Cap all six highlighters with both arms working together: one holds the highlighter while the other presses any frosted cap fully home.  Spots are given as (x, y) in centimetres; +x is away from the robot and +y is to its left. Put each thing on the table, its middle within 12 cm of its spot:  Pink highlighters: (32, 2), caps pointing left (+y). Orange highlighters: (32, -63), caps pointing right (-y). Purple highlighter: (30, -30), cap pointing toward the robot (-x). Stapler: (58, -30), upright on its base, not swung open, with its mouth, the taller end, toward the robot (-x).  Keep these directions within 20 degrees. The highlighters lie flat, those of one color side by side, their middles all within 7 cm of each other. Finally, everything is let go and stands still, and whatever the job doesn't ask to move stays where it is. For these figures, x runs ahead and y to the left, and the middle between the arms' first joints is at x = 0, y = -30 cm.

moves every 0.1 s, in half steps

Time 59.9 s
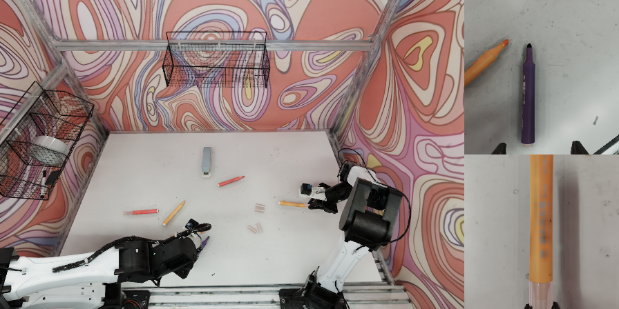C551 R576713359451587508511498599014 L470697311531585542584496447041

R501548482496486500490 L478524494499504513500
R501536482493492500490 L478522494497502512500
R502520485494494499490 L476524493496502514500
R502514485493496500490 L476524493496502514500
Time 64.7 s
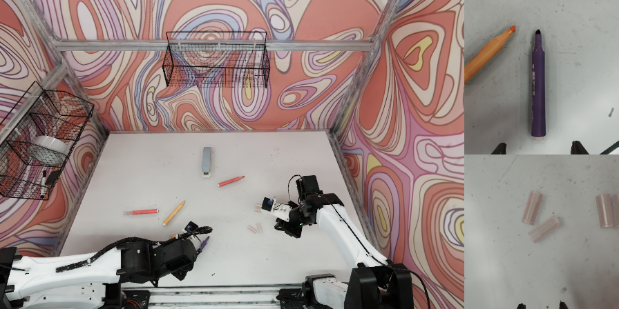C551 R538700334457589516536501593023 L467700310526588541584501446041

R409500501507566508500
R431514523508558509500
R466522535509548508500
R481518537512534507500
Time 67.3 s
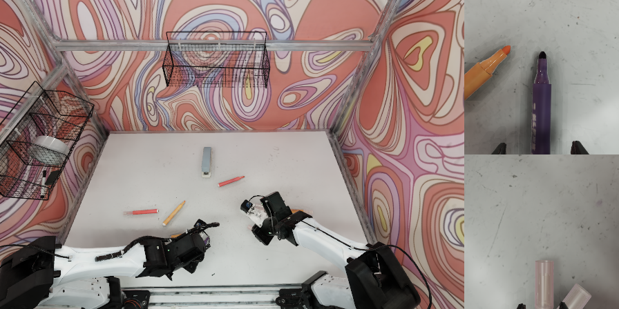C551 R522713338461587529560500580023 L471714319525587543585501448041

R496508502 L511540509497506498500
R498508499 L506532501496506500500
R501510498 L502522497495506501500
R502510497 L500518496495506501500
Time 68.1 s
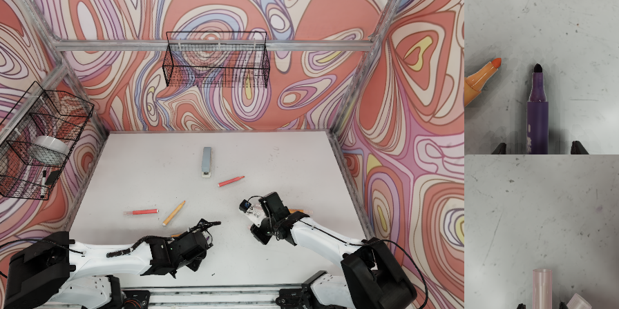C551 R521715339461587530560499580023 L473717320527586543584500446041

R493524505 L493516492495504504500
R494526503500502500500 L496510495
R495518501 L499504497
R495514501500502500500
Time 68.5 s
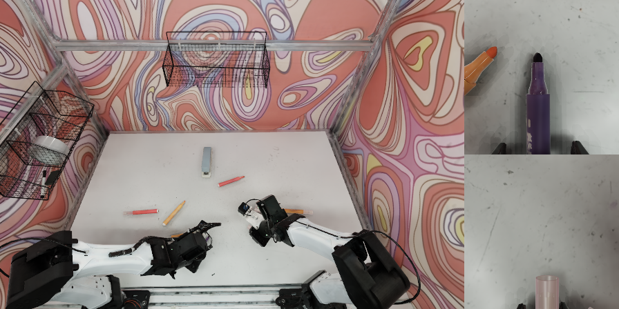C551 R520719338462587530560499580023 L472719319526588541584501445041

R496506502
R498504503
hold
hold
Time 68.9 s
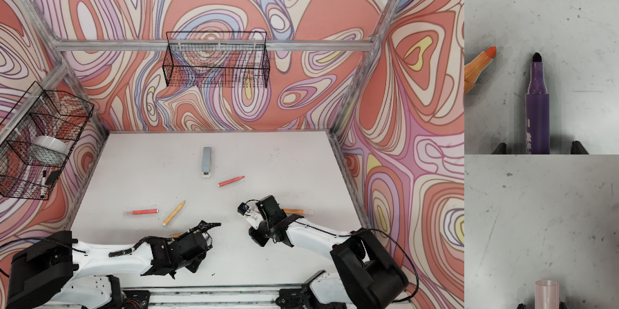C551 R520719339461587530560499580023 L472719319526588541584501445041

hold
hold
R501502498498500499477 L500500500500498500460
R501500498498500499477 L500498500500498500460
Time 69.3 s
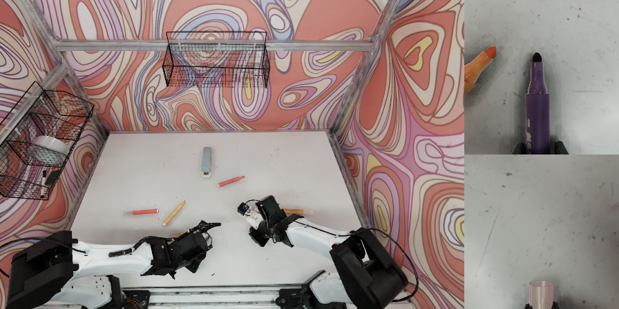C551 R520719339462587530560499580014 L472719319526588541584501445017

R500500500500500500487 L500498500501498498480
R500500500500500500487 L500498500500498500486
R500500500500500500487 L500500500500498500486
L500498500500500500486
R500486500 L500484500
R500472500 L500468500
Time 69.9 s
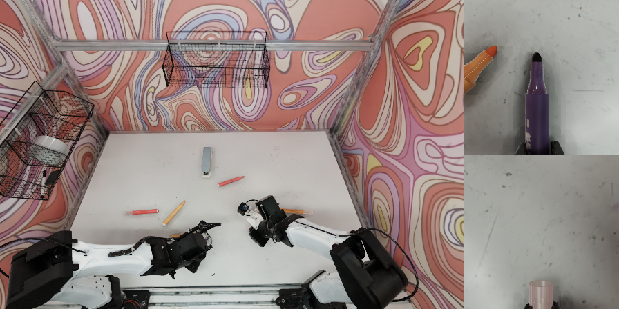C551 R520719338462587530560499580014 L472718319526588540584501445015

R498440503503494499490 L498434511497508501490
R492408509510490499490 L500404523496516500490
R478398529532472497490 L494404559487546502490
R472410537546454492490 L483422578480578507490
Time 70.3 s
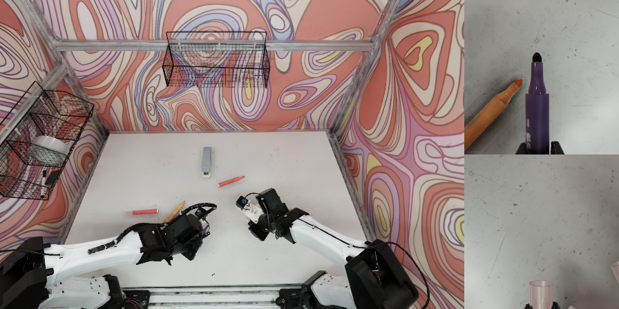C551 R518708341459584535556493583014 L471704328530588538581498441014

R466434543564438482490 L472450592475608507490
R457440554579430476490 L479462587472634500490
R446432568591428474490 L497466572476644486490
R441428577598430474490 L508462562479644472490
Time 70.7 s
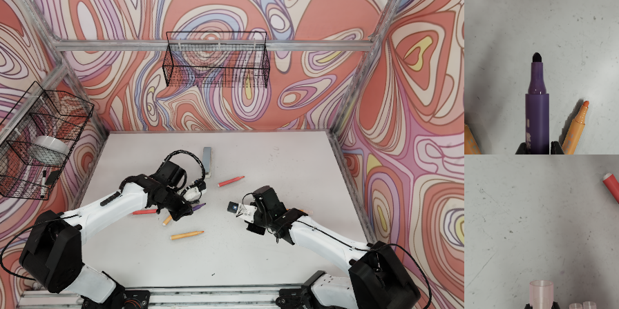C551 R512701347455576546524461589014 L464699351538592511547492412014

R439440569584442475490 L528464532484618468490
R437452556570456478490 L545470503489590468490
R436460539549472487490 L550478466489558475490
R434458531535484495490 L548480461489536482490
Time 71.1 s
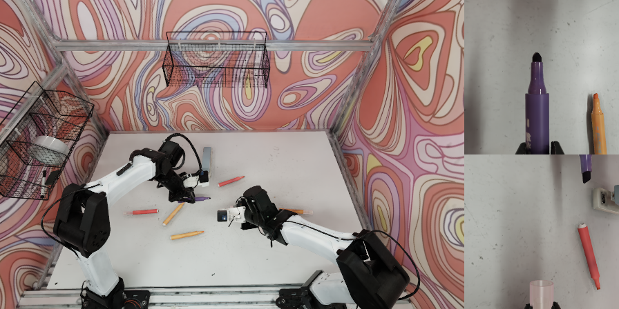C551 R504700352451569554498437578014 L468696357546588492509486401014

R443456530527494502490 L537484468489522487490
R453454528520498505490 L526488478491514488490
R471456527517500507490 L520490486492508491490
R481460524514502508490 L515492486492506491490
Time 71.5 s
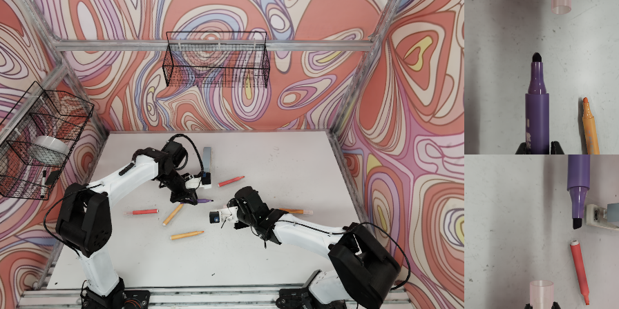C551 R499699353451567556495434575014 L470696356547587489504485401014

R485464521512502507490 L517492487492506491490
R484466519512500507490 L517492487492506491490
R485466517510500506490 L515492490493506492490
R485466517510500506490 L509494492496504495490
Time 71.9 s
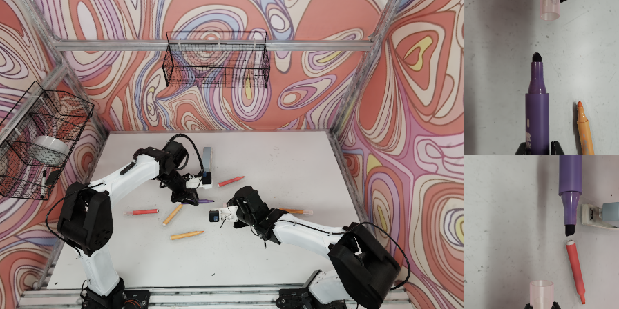C551 R498698354451565558496432574014 L471695355550586485502482402014

R487470515509500505490 L506496494
R490478510507500504490 L502498497
R495490504
hold
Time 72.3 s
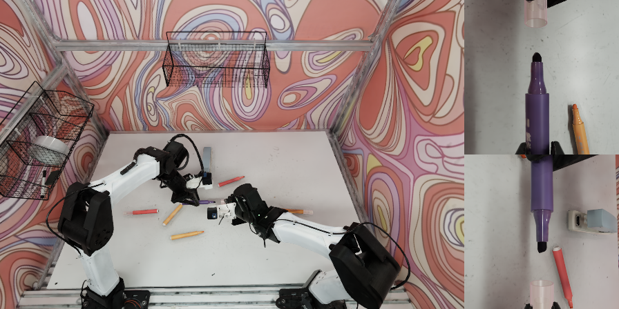C551 R497695356449562559498430571014 L472695354550585484501481402014

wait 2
R498500499
R494500499
R491500499
R488500500
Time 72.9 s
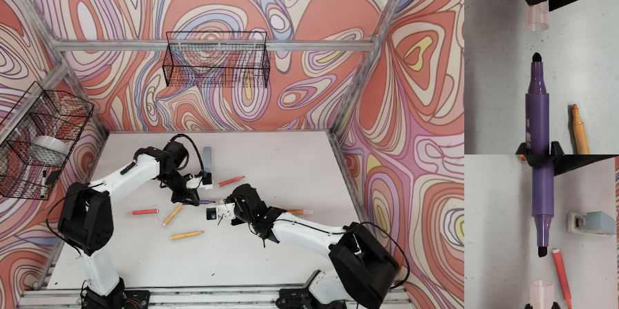C551 R496694356449562560497430571014 L472695354550585484501481402014

R490502501
R490502501
R490500501
R490500501
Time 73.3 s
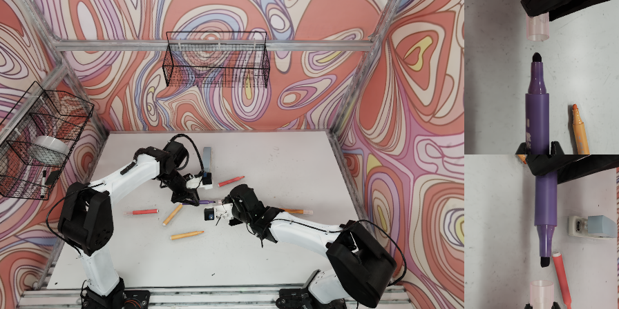C551 R494695356449562559496429571014 L472695354550585484501481402014

R490500501
R489500503
R492500502
R495500501
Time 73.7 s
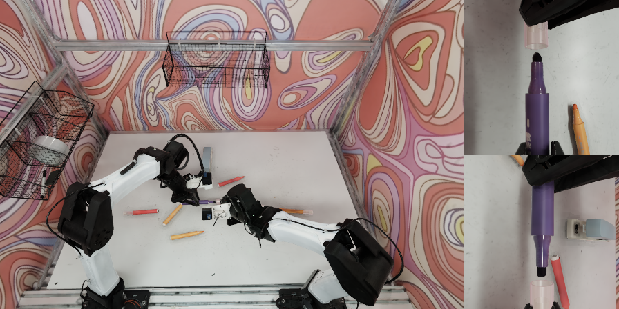C551 R493694356449562560496429570014 L472695354550585484501481402014

hold
hold
hold
R493502500499500502506 L500502500500500500506
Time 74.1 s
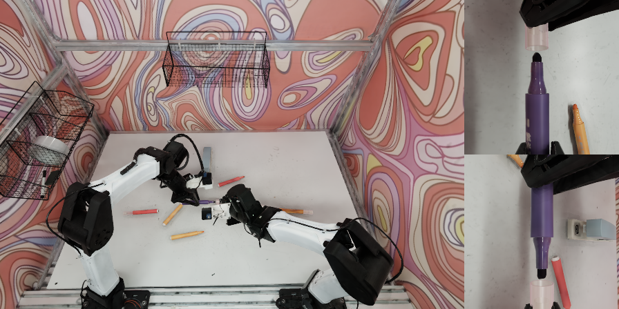C551 R492694356449562560497429571014 L472695354550585484501481402014

R488502500
R479502500
R473502498
R468500500
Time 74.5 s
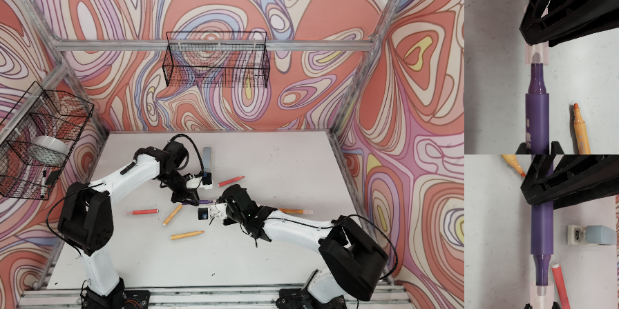C551 R489695356449562560497429571014 L471695354550585484501481402015

R468500500
R457482494501494510500 L521490500502504489500
R444464486503484518500 L543478502504508477500
R429444475505474528500 L563466502507512467500
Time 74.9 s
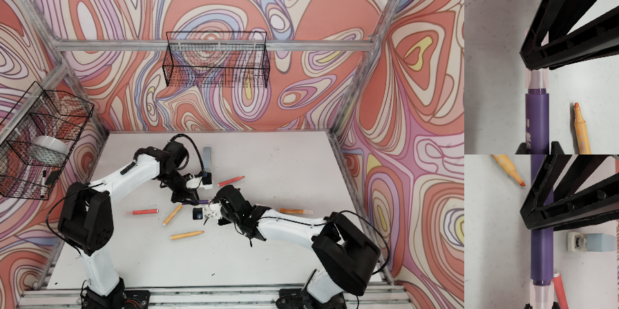C551 R486695356450562560497429571014 L471695354549586485502482402015

R408424467508466537500 L582454502511514458500
R401418463509462540500 L589450503510516455500
R396412460510460543500 L594446501512518451500
R420432470506468534500 L571458502508514463500
R440450479504478525500 L552470502507510472500
R468472488501488514500 L528484500503506483500
R497494498499498502500 L504496500500502496500
R508504502499502497500 L494502499499500502500
R521512503497506494500 L484506495497498505500
R520512502497506494500 L484506495497498505500
R518512501497506494500 L485506494497500505500
R516512500497504494500 L488506493497500505500
R518512501497504494500 L488506493497500505500
R518512501497504494500 L487506495497500505500
R516512500497504494500 L487506495497500505500
R514512499497504494500 L488506493497500505500
R514512499497504494500 L489506496
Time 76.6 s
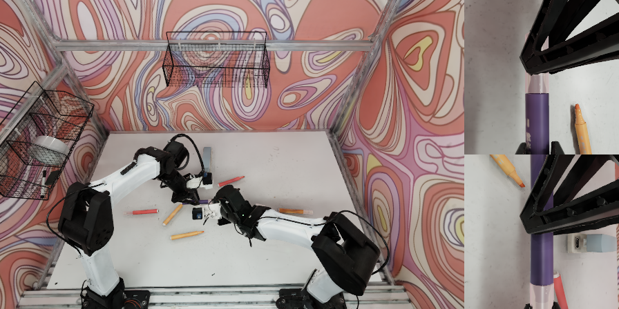C551 R485695356450562560497429571014 L472695354550585485501482402015

R514512499497504494500 L490506497
R514512499497504494500 L490506497
R514510499499502495500 L490506497
R513510498499502495500 L490504497
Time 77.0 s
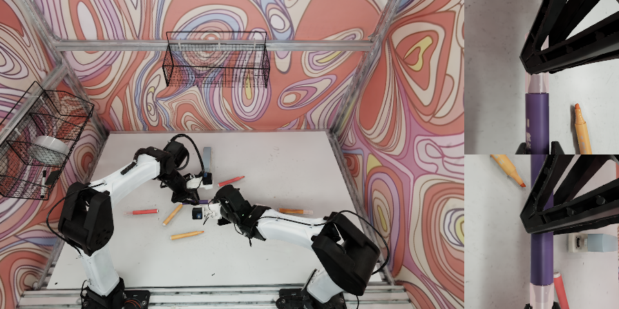C551 R485695356450562560498430571014 L472695354550586485501482402015

R512510500499502495500 L490504497
R512510500499502495500 L490504497
R502504497499500497490 L499500497500500500490
R493496496501496503490 L508496498500502496490
R493498496 L507498500500502496516
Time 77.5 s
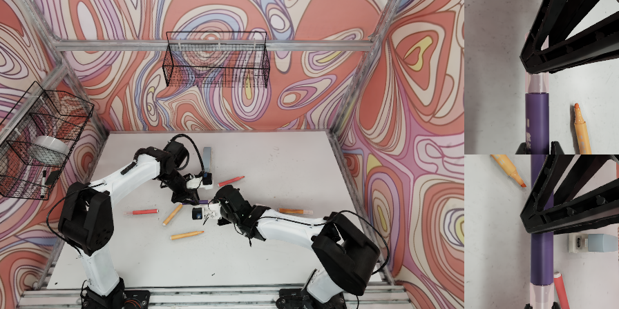C551 R485695356450563560498430571014 L471695354549586485501482402016

R495496497 L507498500500500496516
R495496497 L507496500500500496512
R485488498503494506490 L514496504504500493500
R479482497504492509490 L519494504504502493500
